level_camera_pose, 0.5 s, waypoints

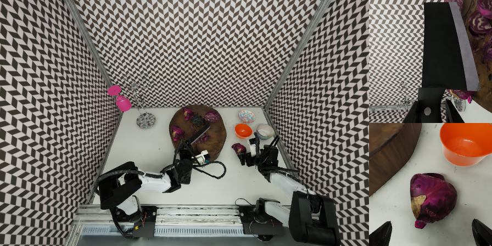R 343 809 410, -21 66 72, 97 3 25, 94. L 2 685 404, 9 7 99, 0 100 -7, 31. Camera 882, -2 78 62, 100 2 0
R586702352479566572597503525094 L501671351509507599500600493031

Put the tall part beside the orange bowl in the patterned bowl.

R587698356480559578597501525094 L501671351509507599500600493000
